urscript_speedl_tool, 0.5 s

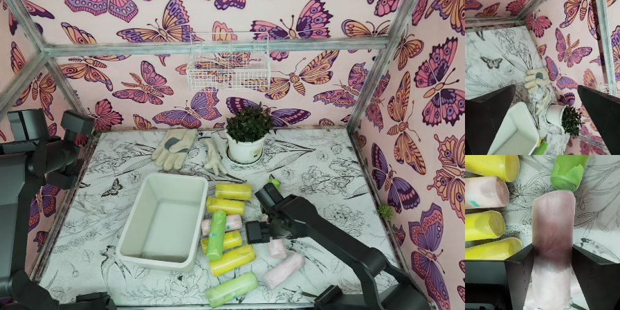R 114 804 341, -8 97 22, 99 5 15, 38. L -391 530 471, 0 62 79, 39 -72 57, 86. Camera 883, -1 77 63, 100 1 0

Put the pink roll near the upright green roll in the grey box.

speedl(in_tool([-0.010, 0.005, -0.029, 0.10, 0.00, -0.23]), a=5) # right
rq_move(157) # right
speedl(in_tool([0.011, 0.010, -0.009, 0.00, 0.00, -0.27]), a=5) # left
rq_move(1) # left
